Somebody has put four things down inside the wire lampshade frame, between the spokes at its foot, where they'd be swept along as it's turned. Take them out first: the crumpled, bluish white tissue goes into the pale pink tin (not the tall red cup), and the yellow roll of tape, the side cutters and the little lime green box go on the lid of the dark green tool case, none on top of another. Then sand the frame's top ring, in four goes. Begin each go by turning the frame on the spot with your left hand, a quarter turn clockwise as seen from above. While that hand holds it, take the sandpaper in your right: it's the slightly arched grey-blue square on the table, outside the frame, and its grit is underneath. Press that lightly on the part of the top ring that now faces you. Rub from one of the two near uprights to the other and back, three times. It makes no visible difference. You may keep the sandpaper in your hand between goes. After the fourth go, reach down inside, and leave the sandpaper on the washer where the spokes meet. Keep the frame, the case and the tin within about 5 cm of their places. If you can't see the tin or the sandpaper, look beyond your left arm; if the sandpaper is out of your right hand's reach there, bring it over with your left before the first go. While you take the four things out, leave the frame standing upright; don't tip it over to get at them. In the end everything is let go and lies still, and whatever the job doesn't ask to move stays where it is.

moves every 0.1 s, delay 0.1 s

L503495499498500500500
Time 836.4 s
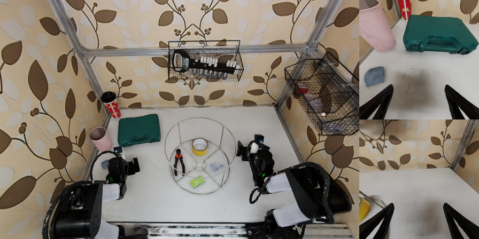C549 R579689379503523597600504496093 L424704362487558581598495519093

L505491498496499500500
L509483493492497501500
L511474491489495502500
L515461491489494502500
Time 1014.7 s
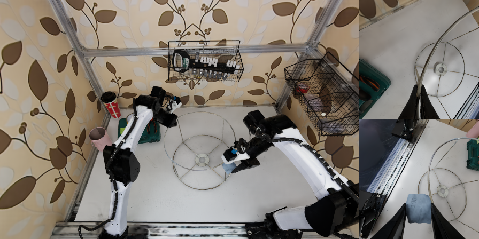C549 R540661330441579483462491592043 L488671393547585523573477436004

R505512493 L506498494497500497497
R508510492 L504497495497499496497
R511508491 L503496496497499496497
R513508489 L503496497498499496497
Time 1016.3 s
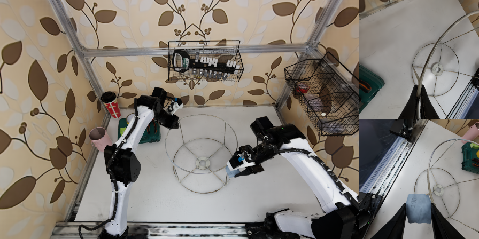C549 R543664328437577489464483592043 L490671390550585518571471436004

R506505487495499496490 L497499504502499502497
R506503489495499497490 L496499505502498502497
R504502491496500497490 L495498505502498502497
R503502493497500498490 L495499505502498502497
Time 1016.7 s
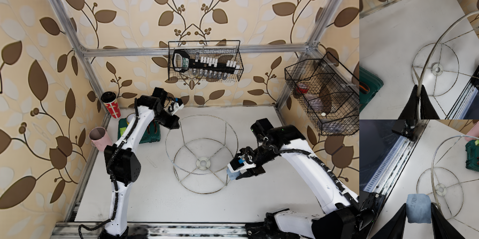C549 R544665325439578486463487592043 L491671389551584517570471435004

R501501496 L495499505502498502497
L496499505502499502497
L497498504
L498498503
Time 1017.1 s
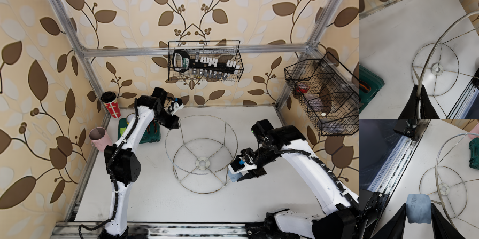C549 R545665324440578485463489592043 L491671390550585518571472435004

L499500502
L499503500
L500502500
L500503500
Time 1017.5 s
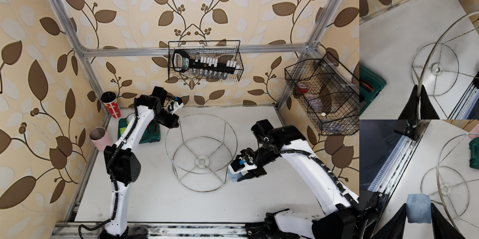C549 R545665324440578485463489592043 L490670390549585520571474435004

L500503500
L500503499
L500503499
L500503499
L500503499
L500503500
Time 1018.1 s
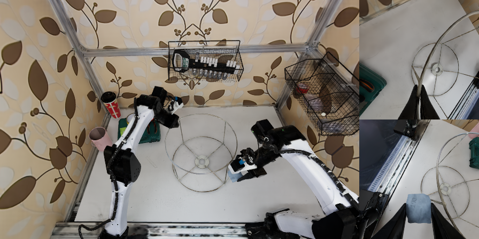C549 R545665324440578485463489592043 L490670390549585520571474435004

L500503500
L500503500
R500493501 L501503500
R499486502 L501503500
R499479502 L500502500
R499476501 L500502500
R496480503 L500502500
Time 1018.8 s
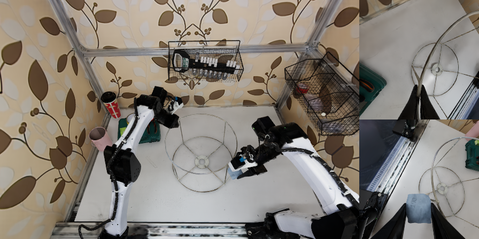C549 R544661326439578488463486592043 L490670390549585520571474435004

R493484506497500499490
R489490510496500499490
R487494512497500499490
R487496513
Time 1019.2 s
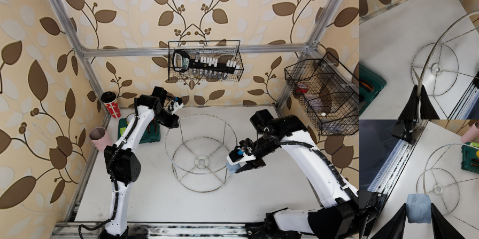C549 R542656329439578487463487592043 L490670390549585519571474435004

R487497515
R490504514
R492510512
R495511507
